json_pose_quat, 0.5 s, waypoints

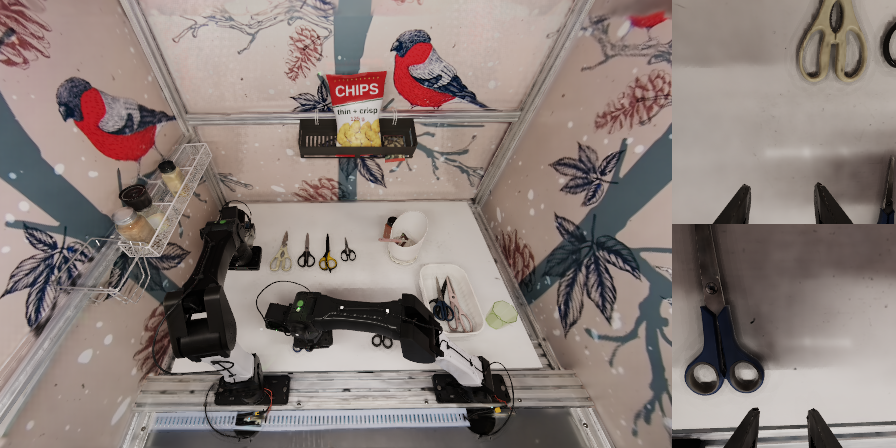R 115 125 61, 10 -7 -99, 4 -100 8, 29. L 319 342 138, 20 0 -98, -1 -100 0, 38. Camera -148 70 883, 65 0 -76, -1 -100 0
{"right": {"position": [0.115, 0.125, 0.061], "rotation": [0.038, 0.998, 0.022, 0.048], "gripper": 0.029}, "left": {"position": [0.319, 0.342, 0.138], "rotation": [0.002, 0.995, -0.003, 0.099], "gripper": 0.038}}

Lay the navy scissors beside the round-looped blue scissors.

{"right": {"position": [0.165, -0.074, 0.094], "rotation": [-0.005, 0.998, -0.020, 0.060], "gripper": 0.028}}
